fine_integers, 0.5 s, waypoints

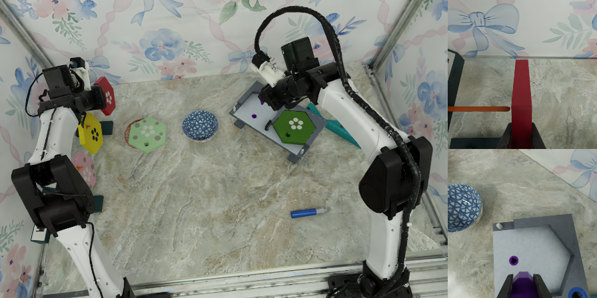R 518 -99 183, 47 41 -78, 65 -76 0, 19. L 614 407 136, 74 -6 -67, -2 -100 7, 15. Camera 3 52 853, 47 -2 -88, -9 -100 -2
51816,-9925,18257,-25928,-9631,-9045,1940,61390,40745,13592,28059,179,12350,1499

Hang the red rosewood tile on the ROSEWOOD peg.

52271,-8769,16003,-26457,-9214,-8262,0,61390,40745,13592,28059,179,12350,0
